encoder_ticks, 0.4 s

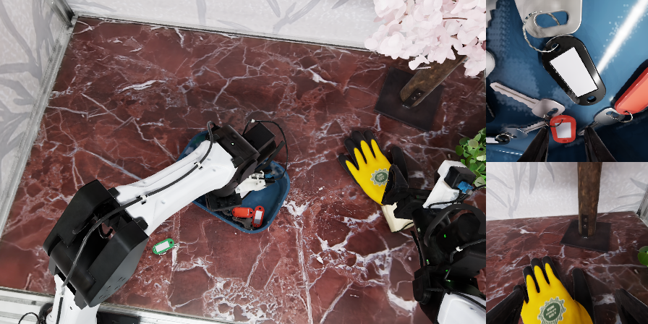R joints -4 86 20 45 -9 2, 385 -309 115, 94 8 -32, 5 -99 -9, 88. L joints -36 127 94 -67 -6 31, 306 93 19, -8 19 -98, -93 -36 1, 34. Camera 158 15 766, 30 4 -95, 14 -99 1
2001,3022,2281,2564,1941,2074,88,1634,3489,3113,1285,1979,2405,34

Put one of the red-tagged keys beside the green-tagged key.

2001,3022,2281,2564,1941,2074,88,1638,3498,3115,1301,1989,2394,29
